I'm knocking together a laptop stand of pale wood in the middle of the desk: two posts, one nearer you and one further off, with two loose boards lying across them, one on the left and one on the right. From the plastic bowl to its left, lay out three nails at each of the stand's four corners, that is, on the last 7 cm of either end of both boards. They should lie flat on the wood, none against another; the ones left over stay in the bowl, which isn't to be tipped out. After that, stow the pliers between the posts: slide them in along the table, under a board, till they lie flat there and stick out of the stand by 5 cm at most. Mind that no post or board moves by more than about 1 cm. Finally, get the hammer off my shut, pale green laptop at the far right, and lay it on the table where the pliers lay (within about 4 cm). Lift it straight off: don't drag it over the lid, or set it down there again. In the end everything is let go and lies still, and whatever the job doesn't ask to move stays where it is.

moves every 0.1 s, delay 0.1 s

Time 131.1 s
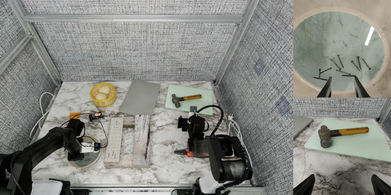C550 R562700382506542590600495495093 L416716328499600503518503402032

L502500498
L502499499
L502499499
hold
hold
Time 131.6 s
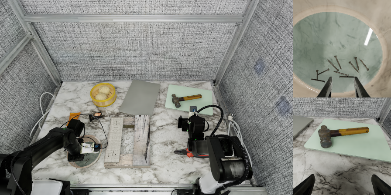C550 R562700382506542590600495495093 L417716328500600502518502402032

hold
hold
hold
hold
hold
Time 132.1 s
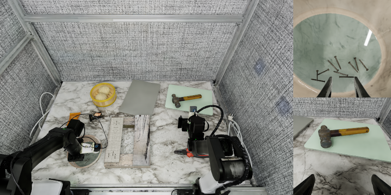C550 R562700382506542590600495495093 L417716328500600502518502402032

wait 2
L500501499
L500501498
L500503498499500501500
L499505499497499501500
L499506500496499501500
L499508500495499501500
